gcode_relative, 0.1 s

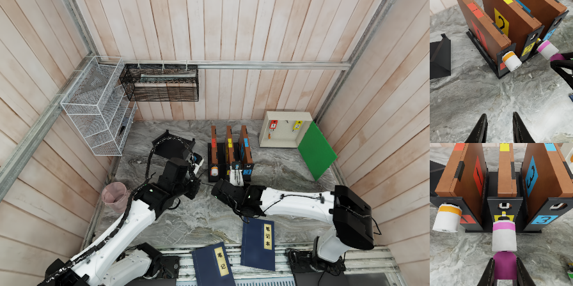R 275 -10 136, 78 0 -63, 0 -100 0, 23. L 264 141 192, 59 -40 -70, -56 -83 -1, 27. Camera -106 90 878, 62 -3 -78, -4 -100 1

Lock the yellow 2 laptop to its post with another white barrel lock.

T1 G91 G1 X1.1 Y0.3 Z0.1 A0.0 B0.0 C0.0 S0.0
T2 G91 G1 X0.0 Y0.0 Z0.0 A0.0 B0.0 C0.0 S27.7
